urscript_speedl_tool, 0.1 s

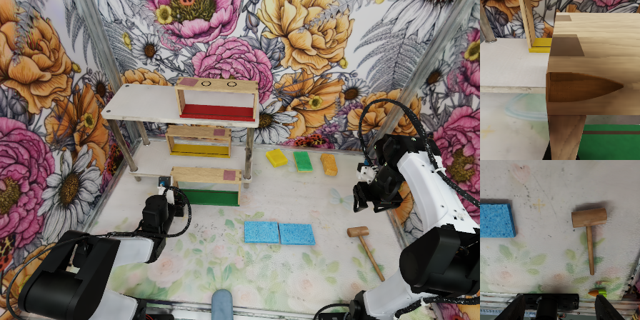R 399 590 380, 0 100 -1, 100 0 0, 60. L -207 680 491, 2 29 96, 100 0 -3, 7. Camera 790, 3 72 69, 100 -4 0

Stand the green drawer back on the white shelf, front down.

speedl(in_tool([0.000, 0.000, 0.000, 0.00, 0.00, 0.00]), a=5) # right
rq_move(92) # right
speedl(in_tool([0.009, -0.091, 0.030, 0.14, 0.02, 0.01]), a=5) # left
rq_move(255) # left
